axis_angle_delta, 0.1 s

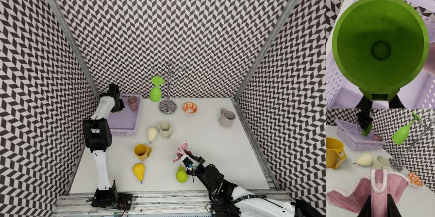R 219 -50 172, 76 62 -18, 62 -62 49, 18. L 523 414 108, 38 20 -90, 49 -87 1, 23. Camera -69 44 879, 63 5 -77, 9 -100 1

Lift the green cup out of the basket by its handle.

right position: 0.0 0.0 0.0; gripper: 0.0
left position: -3.7 -1.0 8.1; rotation: 0.20 -0.68 -0.70 10.5; gripper: 0.0
